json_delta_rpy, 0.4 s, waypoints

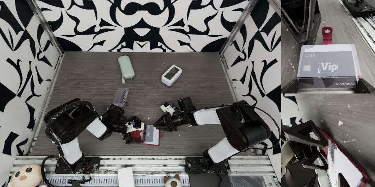R 182 -76 46, -13 89 -44, -7 -46 -89, 28. L 154 0 23, -10 -90 -42, -99 11 -1, 85. Camera -93 18 839, 51 -1 -86, 0 -100 1

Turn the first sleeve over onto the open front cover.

{"right": {"position": {"x": -3.3, "y": -1.2, "z": -5.8}, "rotation": {"roll": -0.5, "pitch": 0.8, "yaw": -0.1}}, "left": {"position": {"x": 1.0, "y": -1.1, "z": 2.2}, "rotation": {"roll": -0.3, "pitch": -0.5, "yaw": 0.1}, "grip": 0.88}}
